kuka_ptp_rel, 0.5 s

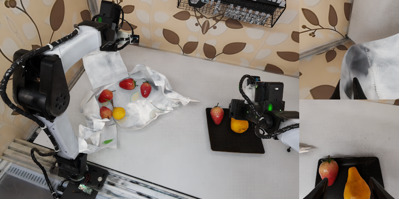R joints 17 82 50 -14 4 4, 373 -196 121, 68 15 -72, 20 -98 -1, 65. L joints 0 97 84 -29 -24 80, 475 367 228, 67 41 -62, -62 -15 -77, 13. Camera -117 3 710, 57 18 -80, 30 -95 0

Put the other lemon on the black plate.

R: PTP_REL {A1 17.59, A2 0.25, A3 -0.54, A4 2.00, A5 -5.76, A6 -5.75}
R: GRIP(65.0)
L: GRIP(6.0)
